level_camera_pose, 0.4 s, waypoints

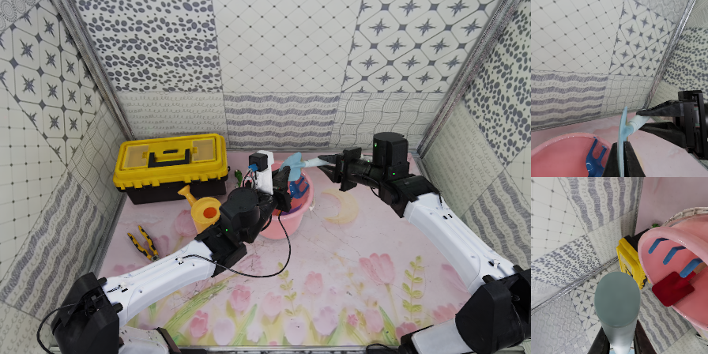R 150 586 524, -70 37 61, -2 84 -54, 22. L 47 548 461, 50 -2 87, 84 -27 -48, 6. Camera 889, 0 78 63, 100 0 0
R538646381430537561498584446022 L512637365550498587584473452006

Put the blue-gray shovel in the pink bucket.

R537647381430538561498584446000 L511637366548498588584473453000
